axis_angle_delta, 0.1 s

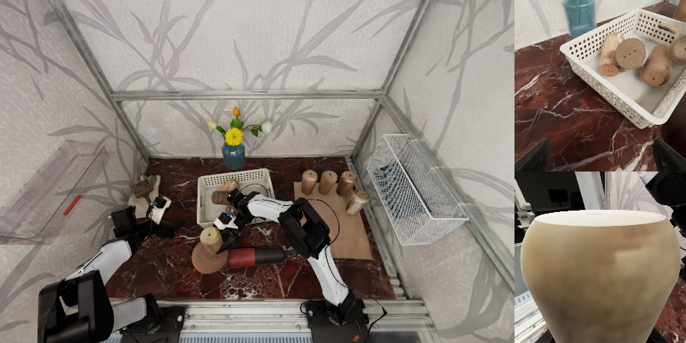R 197 102 153, -66 74 -8, 75 67 -1, 58. L 329 274 127, 69 -55 -48, -62 -79 1, 95. Camera -91 -45 878, 64 -1 -76, -4 -100 -1

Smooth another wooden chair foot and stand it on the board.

right position: 0.1 0.1 -0.9; rotation: -0.99 0.03 -0.14 0.8; gripper: 1.9
left position: 0.0 0.0 0.0; gripper: 9.5
